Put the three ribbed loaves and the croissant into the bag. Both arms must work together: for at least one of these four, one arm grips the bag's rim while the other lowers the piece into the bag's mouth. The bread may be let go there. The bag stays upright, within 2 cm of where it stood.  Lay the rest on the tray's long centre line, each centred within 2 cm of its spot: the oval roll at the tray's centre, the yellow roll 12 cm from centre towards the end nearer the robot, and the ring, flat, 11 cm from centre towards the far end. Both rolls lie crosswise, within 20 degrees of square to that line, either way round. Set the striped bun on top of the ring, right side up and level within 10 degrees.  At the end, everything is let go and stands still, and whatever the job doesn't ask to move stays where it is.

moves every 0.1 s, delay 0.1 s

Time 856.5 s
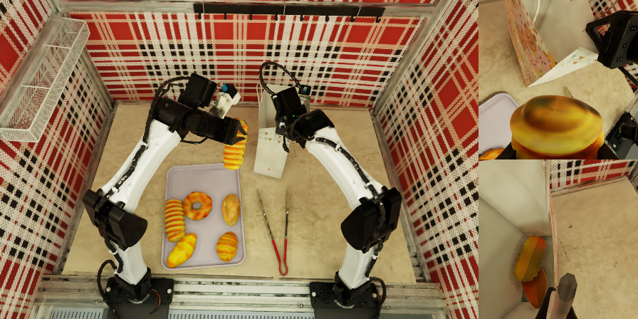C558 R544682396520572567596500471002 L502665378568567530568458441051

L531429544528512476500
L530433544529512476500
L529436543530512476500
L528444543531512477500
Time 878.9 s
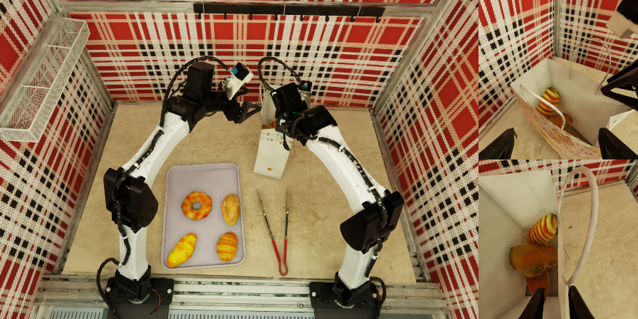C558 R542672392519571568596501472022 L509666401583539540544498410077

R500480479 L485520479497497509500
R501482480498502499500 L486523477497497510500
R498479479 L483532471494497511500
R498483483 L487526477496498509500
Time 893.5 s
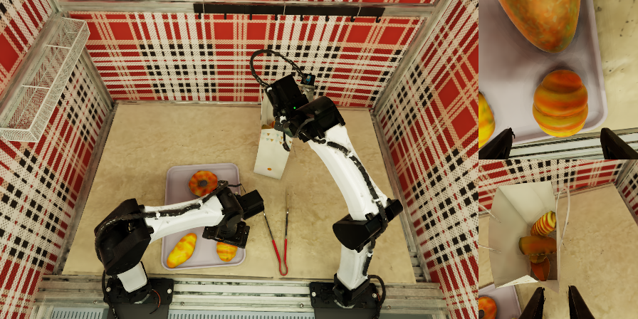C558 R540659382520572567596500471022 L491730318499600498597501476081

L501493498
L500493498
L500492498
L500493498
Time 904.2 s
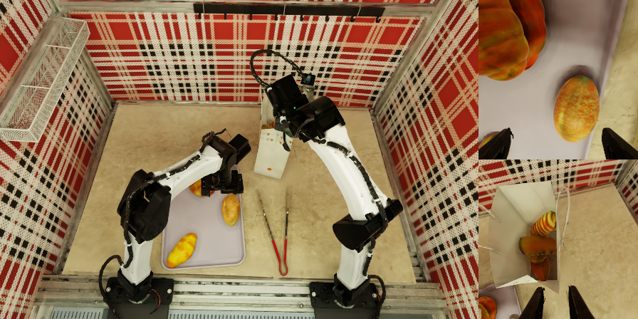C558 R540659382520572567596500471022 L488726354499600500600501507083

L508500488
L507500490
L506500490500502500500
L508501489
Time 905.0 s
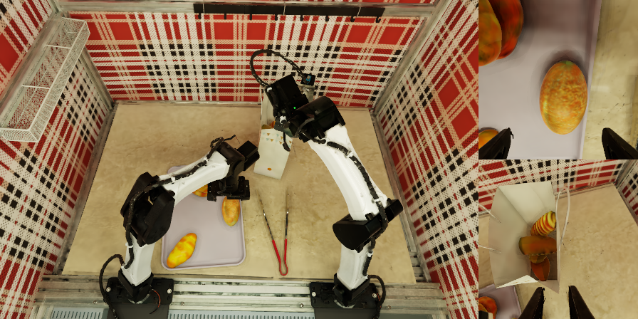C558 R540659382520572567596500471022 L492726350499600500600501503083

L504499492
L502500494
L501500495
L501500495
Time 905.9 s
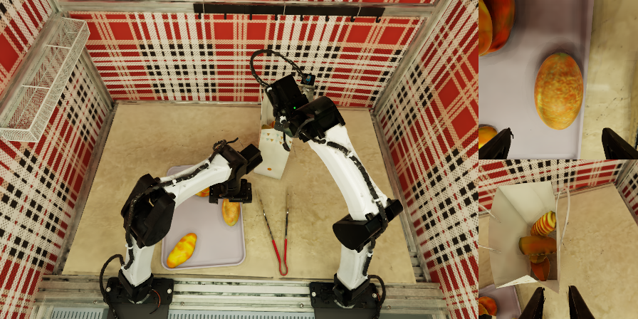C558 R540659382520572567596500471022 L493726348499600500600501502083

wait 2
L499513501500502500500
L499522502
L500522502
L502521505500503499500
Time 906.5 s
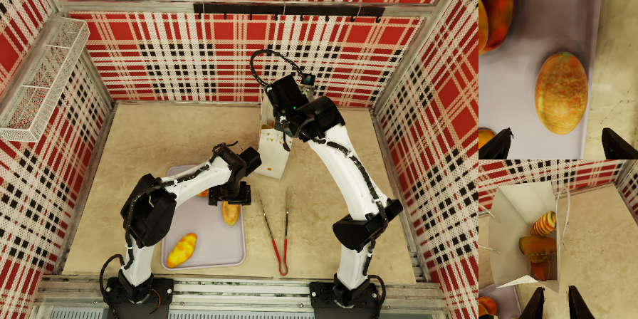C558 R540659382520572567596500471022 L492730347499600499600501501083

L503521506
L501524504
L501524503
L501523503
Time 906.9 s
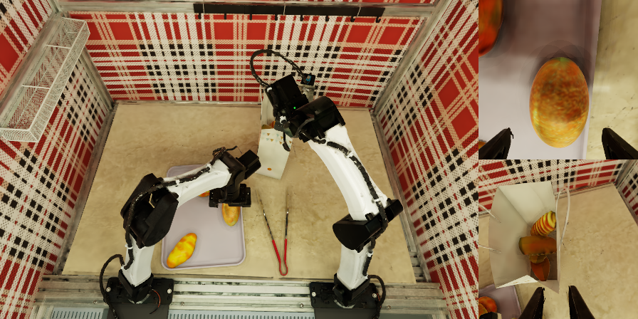C558 R540659382520572567596500471022 L493733348501600501600499500083

L501522502
L500522501
L499522501498502502500
L499522501498502502500
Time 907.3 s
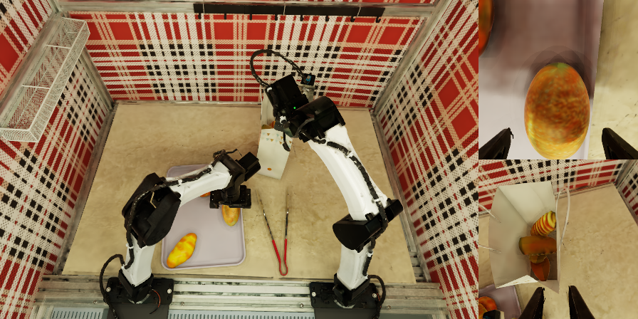C558 R540659382520572567596500471022 L494736348501600502600499500083

L499520500498502502500
L499517501498501502495
L498514501498501502495
L498513501498501502490
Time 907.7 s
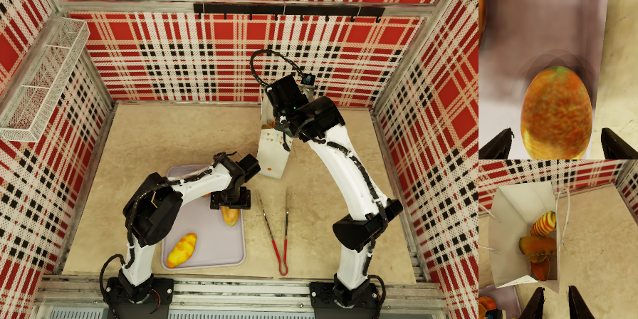C558 R540659382520572567596500471022 L494738348502600502600499500080

L498513500497501502490
L497513500497501502490
L498511499497501502490
L499506500499501501490
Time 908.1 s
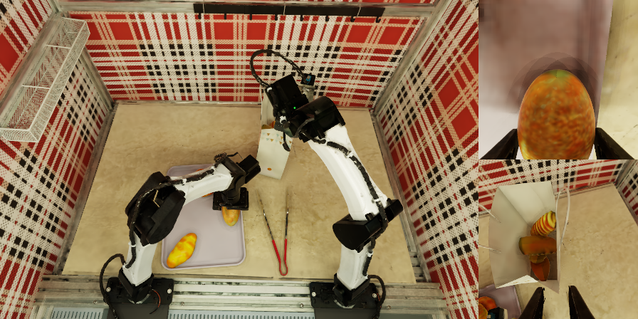C558 R540659382520572567596500471022 L493741348500600500600500499064

L499502501500501500490
L500500501500500500490
L499500501500500500490
L499500501500500500490
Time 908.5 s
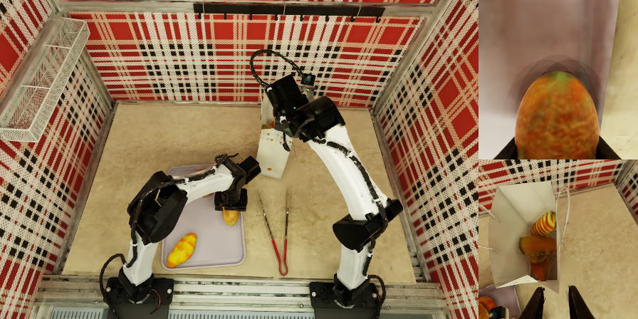C558 R540659382520572567596500471022 L493741348499600500600501498051

L500500501500500500490
L500500500500500500495
L500500500500500500495
L500500500500499500495
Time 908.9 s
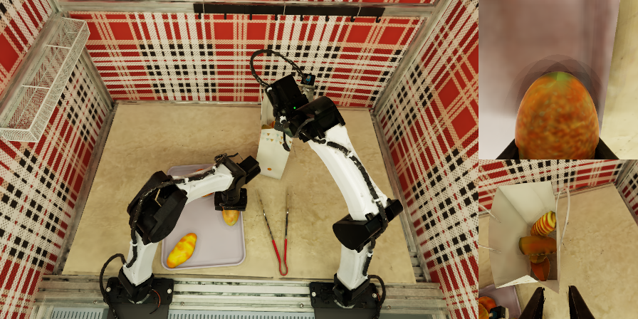C558 R540659382520572567596500471022 L493741348500600500600500498051

L500500500500500500505
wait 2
L500487500500503500500
L499475500500507500500
L498469500500514500500
L496465500500520499500
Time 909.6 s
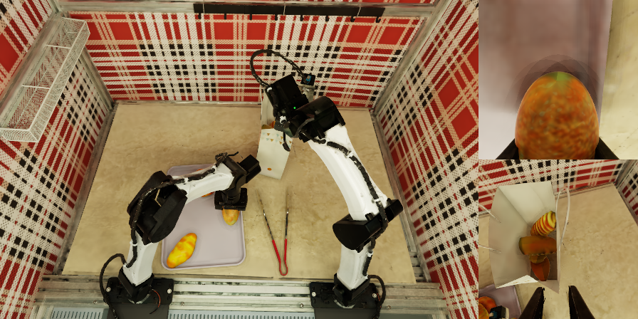C558 R540659382520572567596500471022 L494739349499600500600501493051

L490469498500524499500
L486472497501527499500
L485476497501528498500
L483482496501529498500
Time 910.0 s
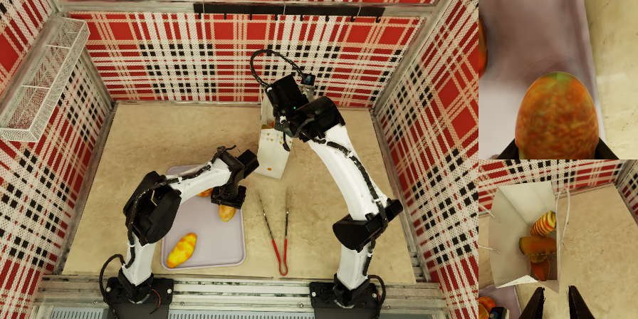C558 R540659382520572567596500471022 L491734349499600499595500470051

L481487495501530499500
L481489495501530499500
L484489497501530498500
L485489498502530497500
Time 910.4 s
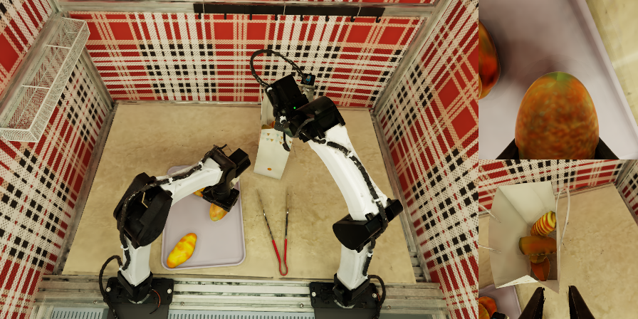C558 R540659382520572567596500471022 L484733348498600497584500446051

L485489499502530497500
L485490499502530497500
L487491500503530497500
L487492500503530497500
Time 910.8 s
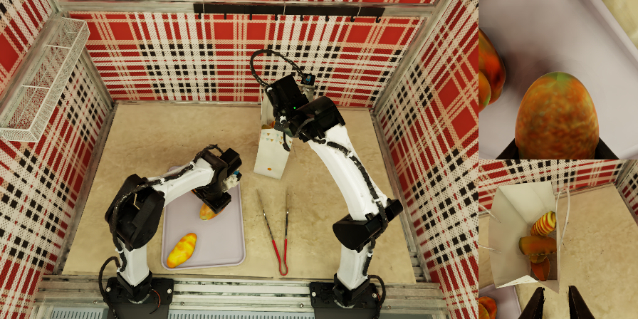C558 R540659382520572567596500471022 L478733347498600496566498425051

L487493500503530497500
L487493501503530497500
L488495501503530497500
L489496501503530496500
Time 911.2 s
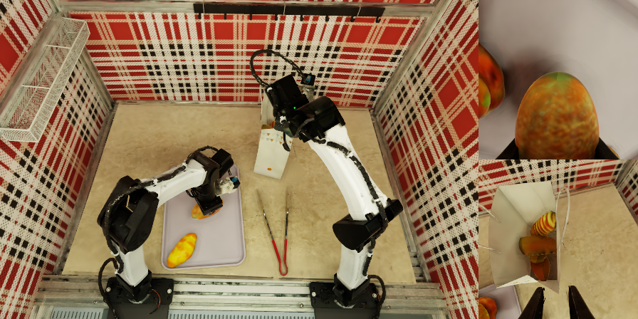C558 R540659382520572567596500471022 L473734347498600495547497412051

L492499502503528497500
L495500503503526497500
L499502504504522497500
L500503503504518497500
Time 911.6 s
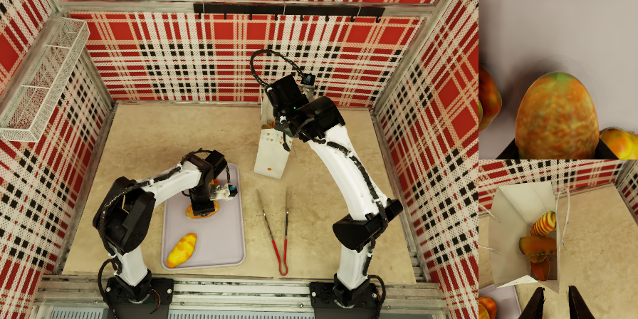C558 R540659382520572567596500471022 L470737346497600495521495402051

L501502503504513497500
L502501504504510497500
L502500505504507497500
L502502504503505498500
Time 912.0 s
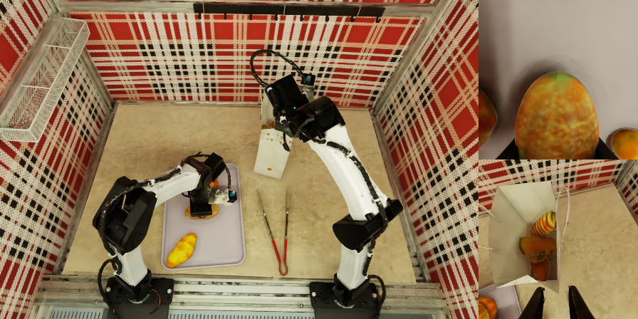C558 R540659382520572567596500471022 L469740346498600496510496401051

L502503503503504498500
L502501503502503498500
L502500502502502499500
L502498502
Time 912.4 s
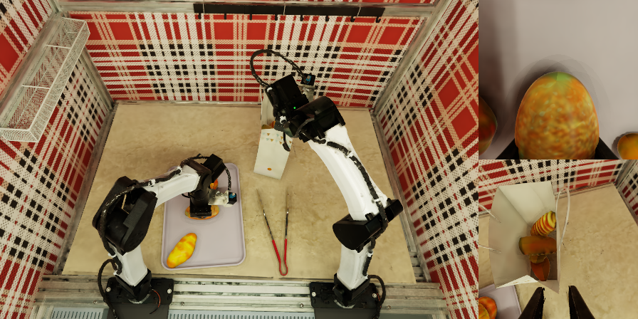C558 R540659382520572567596500471022 L469741346499600497507497400051

L502498502
L502498501
L502498501
L502498501
L501498501
L501498500
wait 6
L500499500500500499524
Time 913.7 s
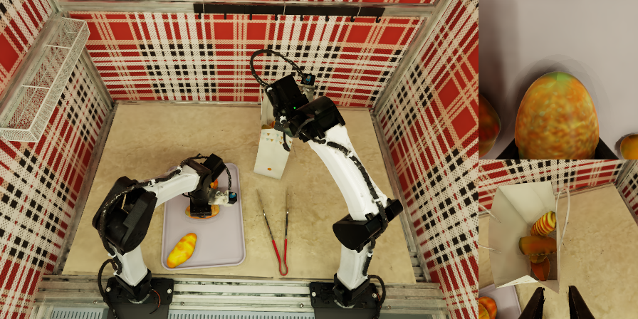C558 R540659382520572567596500471022 L469741347499600498507498400051

L500499500500500499524
L501500500500500499515
hold
hold
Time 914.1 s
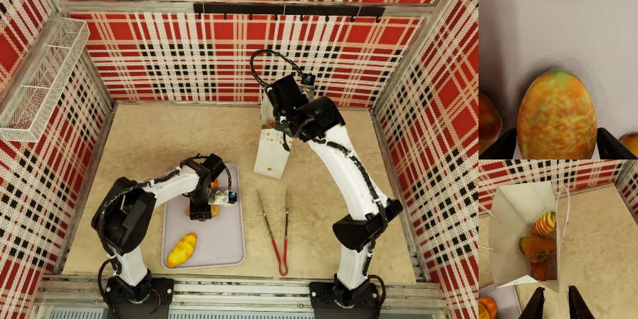C558 R540659382520572567596500471022 L470740347500600499507499400074

hold
L500487499500498500500
L500474498500495500500
L498466492500488500500
L496464486500481500500
L491475475498476500500
L489485468497473501500
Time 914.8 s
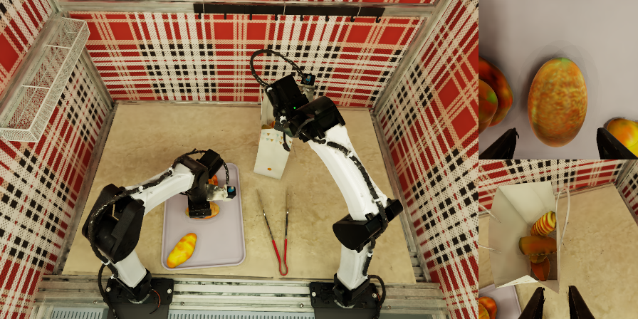C558 R540659382520572567596500471022 L469730345501600502519501402074

L487494464496472502500
L487498464496471502500
L487499466497471501500
L487499468498470501500
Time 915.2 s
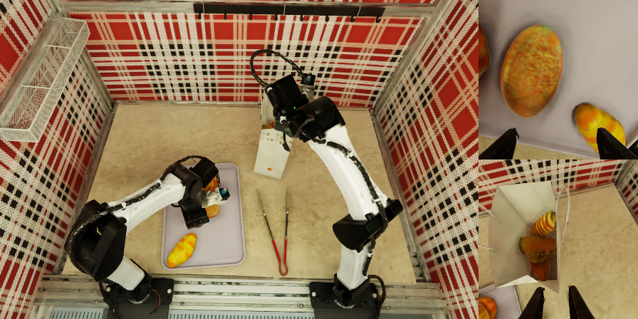C558 R540659382520572567596500471022 L464728335501600501543500410074

L488500468498470501507
L488501469497471501507
L491502478497478501500
L492501480497479501500
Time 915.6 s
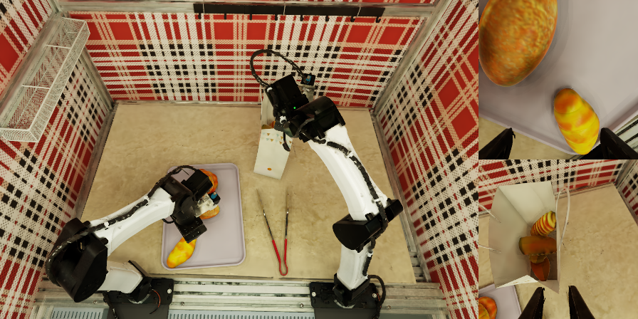C558 R540659382520572567596500471022 L461727327501600501562500421080

L493501481498481501500
L493502480497483502500
L493502482497485502505
L494502485497486502505
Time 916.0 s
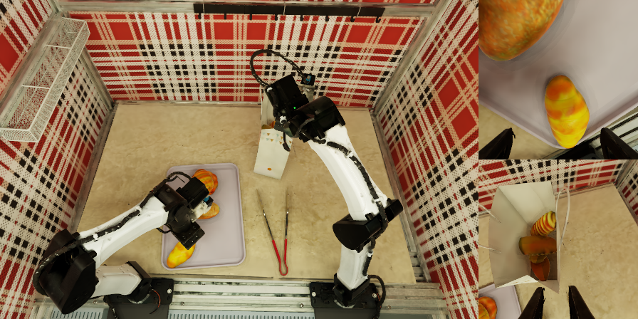C558 R540659382520572567596500471022 L459727322502600502573500432081

L493502485497487502500
L494501487497489502500
L494501488498490502500
L495502488497491502500
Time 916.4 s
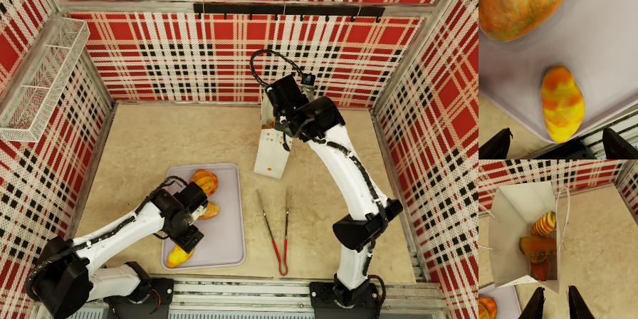C558 R540659382520572567596500471022 L457727318502600502581500441085

L494502487497491502500
L495502490497492502500
L496502492497494502500
L497502495498496502500
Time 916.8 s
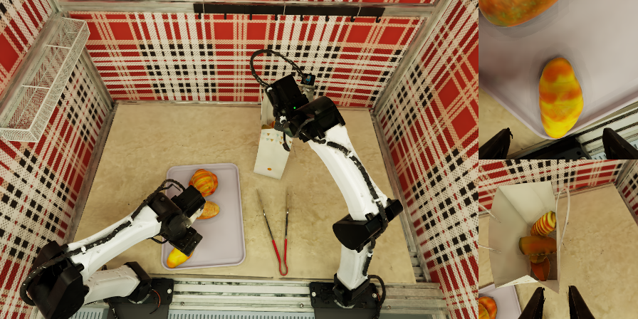C558 R540659382520572567596500471022 L456727316502600502584499446085

L498502495498498502500
L498502496498498502500
L498502497498499502500
L498502498
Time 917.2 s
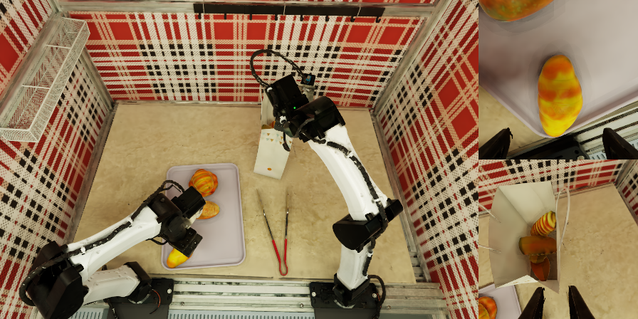C558 R540659382520572567596500471022 L456727315501600501585499448085

L499502498
hold
hold
hold
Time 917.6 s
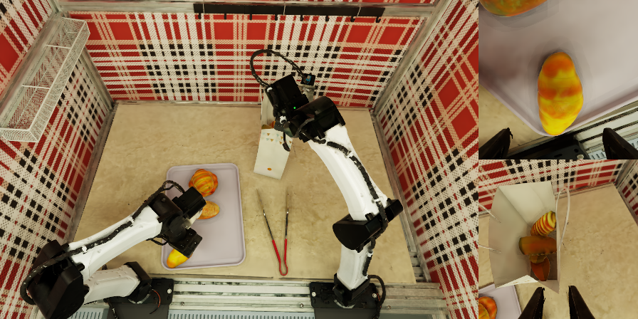C558 R540659382520572567596500471022 L456727315500600500585500448085

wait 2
L499513499500502500500
L498523498500503500500
L499522499500503500500
L503519504502503498500
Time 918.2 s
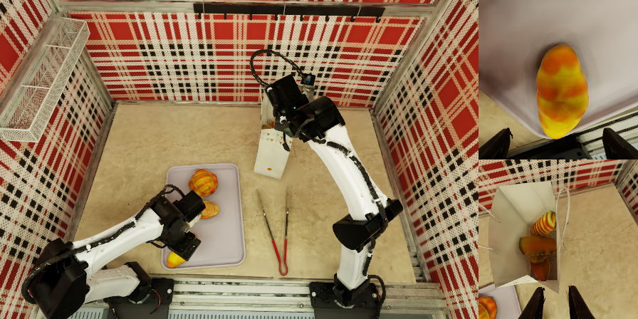C558 R540659382520572567596500471022 L454732313498600497585500448085

L507516508504503496500
L506517507504503497500
L505515507503503497500
L506511508503502497500
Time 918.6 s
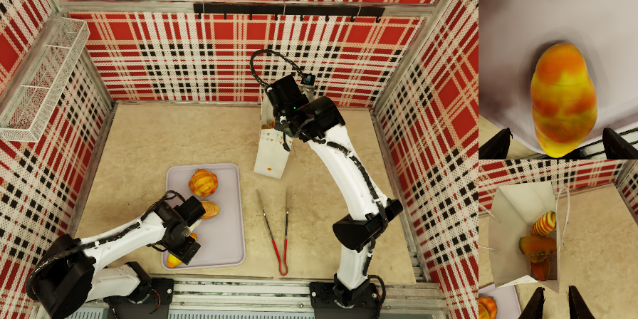C558 R540659382520572567596500471022 L453739312498600497584500446085

L506509508503502497500
L506508507503502497500
L505508506503502498500
L504508506502501498500
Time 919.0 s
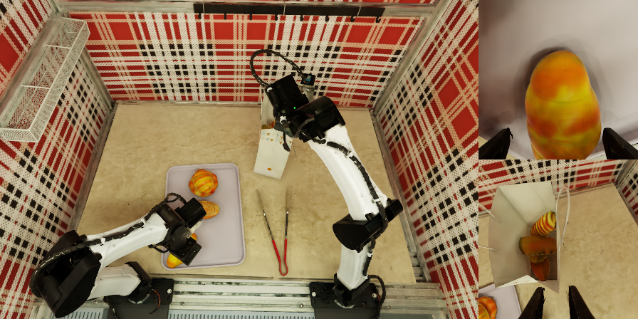C558 R540659382520572567596500471022 L454742312498600498584500446085

L504507506502501498500
L504504506502501498495
L504501506502501498495
L504500505502501498490
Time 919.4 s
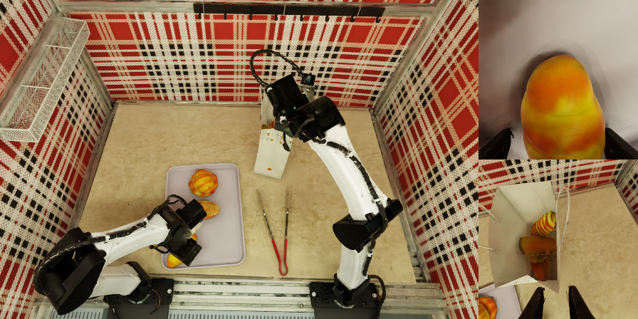C558 R540659382520572567596500471022 L454744313499600498584500446080

L503500505502501498490
L503500505502501498490
L502500504502501499490
L501500502501501499490
